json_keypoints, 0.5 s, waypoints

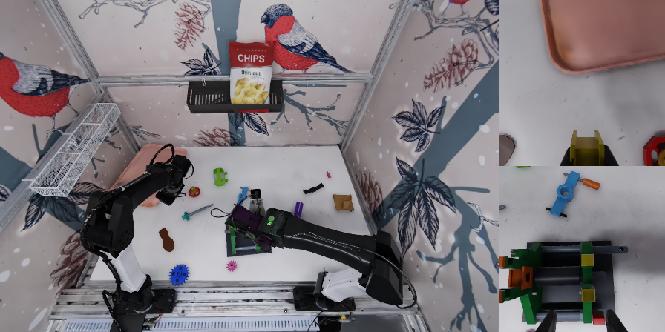R 207 -77 182, 59 6 -81, 7 -100 -3, 33. L 365 287 101, 21 43 -88, 91 -42 1, 20. Camera -127 -58 881, 64 0 -77, -1 -100 -1
{"right": {"points": [137.1, -83.9, 279.1, 205.6, -50.2, 182.9, 209.3, -102.9, 181.5]}, "left": {"points": [340.6, 235.3, 206.4, 383.8, 278.3, 101.2, 347.1, 295.2, 100.7]}}

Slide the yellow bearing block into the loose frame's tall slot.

{"right": {"points": [216.1, -167.5, 300.5, 216.1, -99.5, 198.1, 224.7, -149.0, 179.3]}, "left": {"points": [304.5, 99.4, 249.9, 352.6, 133.5, 144.9, 338.2, 147.5, 144.8]}}
